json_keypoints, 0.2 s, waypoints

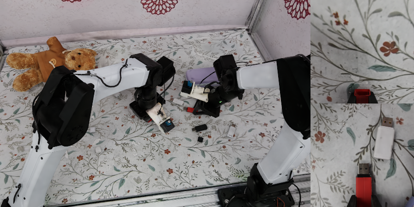R 313 -206 15, 19 46 -87, 92 -38 1, 16. L 301 -30 16, 0 0 -100, -52 85 0, 16. Camera -117 -1 691, 57 -7 -82, -12 -99 0
{"right": {"points": [289.4, -261.2, 119.0, 295.7, -199.4, 14.8, 329.3, -213.2, 14.9]}, "left": {"points": [301.4, -30.1, 136.2, 291.9, -15.0, 16.1, 310.6, -45.7, 16.2]}}

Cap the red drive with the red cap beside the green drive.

{"right": {"points": [289.4, -261.0, 132.2, 303.4, -202.3, 28.1, 321.9, -209.9, 28.2]}, "left": {"points": [301.5, -29.4, 148.9, 296.2, -21.2, 28.9, 306.6, -38.2, 29.0]}}
